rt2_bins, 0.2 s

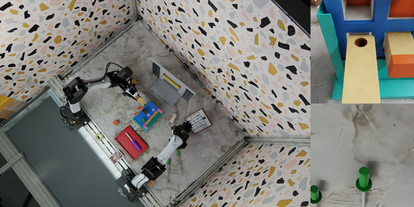R 359 -313 77, -21 -36 -91, 87 -50 -1, 35. L 370 102 106, 11 -91 -41, -99 -12 1, 26. Camera 289 -169 1508, 10 12 -99, 76 -65 0

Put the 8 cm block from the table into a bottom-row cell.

0 128 128 128 128 128 128 157 128 128 128 128 128 128 255
